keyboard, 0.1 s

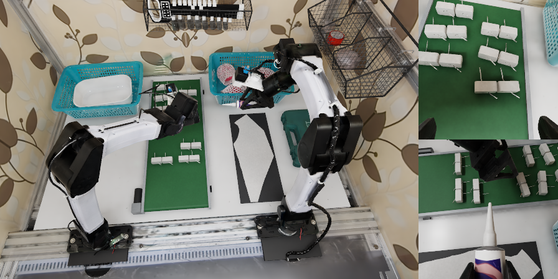R 109 606 508, -68 74 2, 4 1 100, 25. L -112 725 557, -2 67 74, 98 -13 15, 94. Camera 851, 0 85 52, 100 0 0

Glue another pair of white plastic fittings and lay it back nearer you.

R> x25 L> d5 f8 w13 k1 j1
